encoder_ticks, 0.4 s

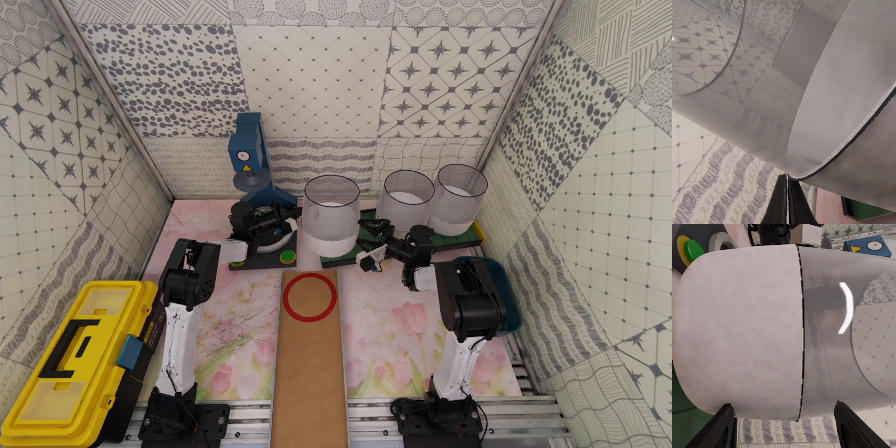R joints 4 110 49 55 -52 -86, 449 -139 163, 56 82 -6, 16 -3 99, 74. L joints -13 138 88 56 56 56, 541 43 161, 37 -93 7, -44 -24 -87, 3. Camera -110 -44 889, 63 -2 -77, -2 -100 1
2098,3297,2610,2679,1460,1070,74,1902,3615,3044,2688,2681,2688,3

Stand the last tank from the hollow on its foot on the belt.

2134,3377,2638,2859,1561,1001,74,1861,3731,3206,2694,2765,2768,4
